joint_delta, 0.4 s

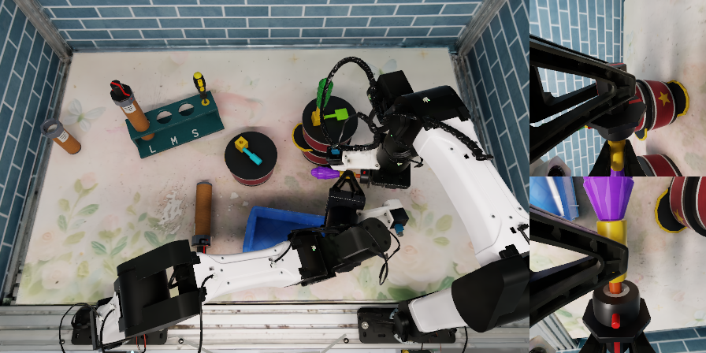R joints 15 94 88 -84 2 -66, 277 -238 169, -1 -3 -100, 99 -15 0, 20. L joints -74 122 86 8 -57 61, 279 -176 164, 93 -24 -26, -28 -2 -96, 14. Camera 10 -12 845, 37 1 -93, 0 -100 -1

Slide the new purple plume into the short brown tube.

R495498496503481494488 L500496496510514503499
